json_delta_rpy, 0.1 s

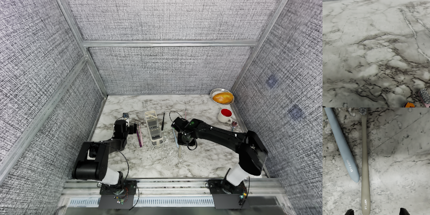R 228 -83 85, 16 0 -99, -13 -99 -2, 41. L 381 298 76, 86 2 -50, -2 -100 -8, 91. Camera -127 57 853, 65 0 -76, -1 -100 -1

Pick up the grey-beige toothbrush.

{"right": {"position": {"x": 1.6, "y": 3.0, "z": -8.0}, "rotation": {"roll": 0.6, "pitch": 1.3, "yaw": -0.5}, "grip": 0.44}}
